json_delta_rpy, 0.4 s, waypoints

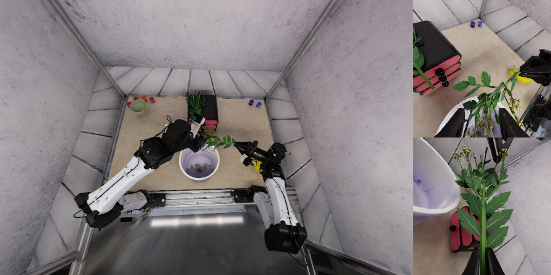R 246 -189 253, 50 86 -8, 51 -22 83, 7. L 261 -10 336, 48 -66 -58, -67 -70 25, 38. Camera 3 18 900, 40 -8 -91, -5 -100 6

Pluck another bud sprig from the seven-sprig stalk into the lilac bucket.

{"right": {"position": {"x": 0.6, "y": -0.2, "z": 0.7}, "rotation": {"roll": 0.2, "pitch": -0.3, "yaw": -0.4}, "grip": 0.00}, "left": {"position": {"x": 2.2, "y": -9.5, "z": -3.7}, "rotation": {"roll": -0.3, "pitch": -0.4, "yaw": -0.5}, "grip": 0.45}}
